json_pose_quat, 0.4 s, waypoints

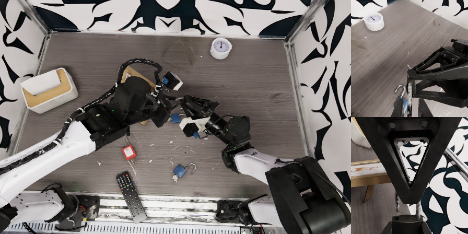R 331 -82 182, 61 79 2, 45 -37 81, 31. L 317 -43 212, 48 -68 -56, -79 -61 7, 19. Camera 66 -47 777, 34 0 -94, 3 -100 1
{"right": {"position": [0.331, -0.082, 0.182], "rotation": [0.015, 0.419, 0.562, 0.713], "gripper": 0.031}, "left": {"position": [0.317, -0.043, 0.212], "rotation": [0.232, 0.801, -0.373, 0.407], "gripper": 0.019}}

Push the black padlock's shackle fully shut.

{"right": {"rotation": [0.013, 0.422, 0.563, 0.710], "gripper": 0.000}, "left": {"position": [0.316, -0.043, 0.209], "rotation": [0.235, 0.800, -0.376, 0.404], "gripper": 0.018}}
